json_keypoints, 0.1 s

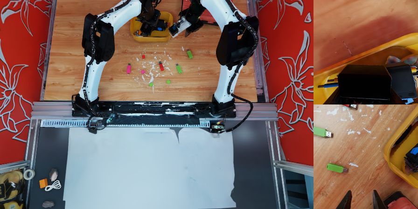R 364 -146 117, -5 18 -98, 80 59 6, 30. L 475 21 63, 38 -11 -92, -41 -91 -6, 59. Camera -131 -15 843, 19 0 -98, 1 -100 0
{"right": {"points": [370.2, -166.8, 235.1, 343.7, -160.5, 115.6, 384.1, -130.8, 118.7]}, "left": {"points": [429.4, 34.5, 172.9, 458.9, -14.9, 60.5, 490.8, 56.7, 64.8]}}

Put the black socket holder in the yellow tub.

{"right": {"points": [370.2, -166.8, 235.3, 344.0, -160.3, 115.7, 384.2, -130.8, 119.0]}, "left": {"points": [426.0, 41.4, 171.5, 459.3, 9.2, 58.8, 476.7, 48.2, 60.9]}}
